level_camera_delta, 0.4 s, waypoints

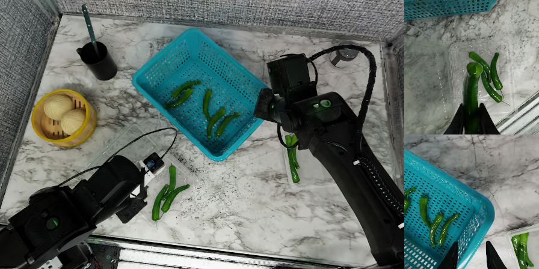R 167 603 256, -2 89 46, 97 14 -22, 32. L -147 615 59, 26 91 32, 66 8 -75, 18. Camera 756, 0 96 29, 100 0 0

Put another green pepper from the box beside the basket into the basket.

R609541447498503507501 L489420590490481499498
